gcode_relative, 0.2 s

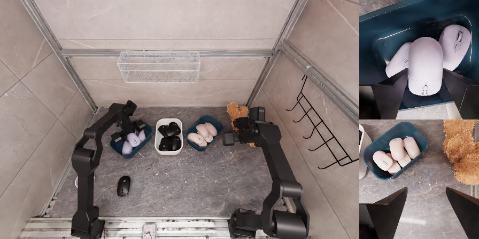R 343 -340 195, 47 5 -88, 11 -99 0, 65. L 433 218 68, 0 0 -100, 62 -78 0, 52. Camera -48 -56 803, 65 -1 -76, -1 -100 0

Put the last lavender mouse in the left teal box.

T1 G91 G1 X0.0 Y0.0 Z0.0 A0.0 B0.0 C0.0 S66.5
T2 G91 G1 X0.9 Y0.1 Z1.3 A0.0 B0.1 C-0.2 S69.0
